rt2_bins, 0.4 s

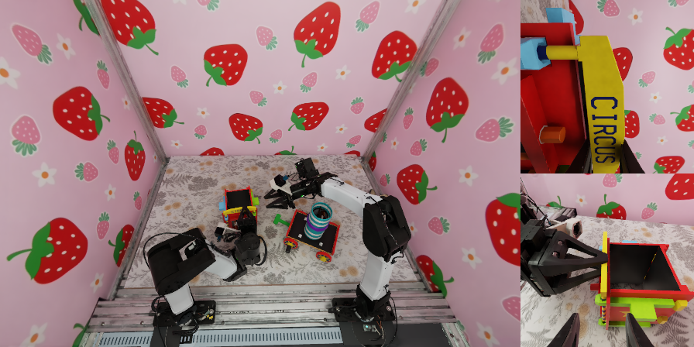R 328 14 189, -16 92 -35, 98 17 1, 41. L 302 106 160, 99 15 -1, 2 -1 100, 23. Camera -132 66 863, 67 -2 -74, -2 -100 1

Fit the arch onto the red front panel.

0 128 128 128 128 128 128 147 128 129 121 127 126 128 255
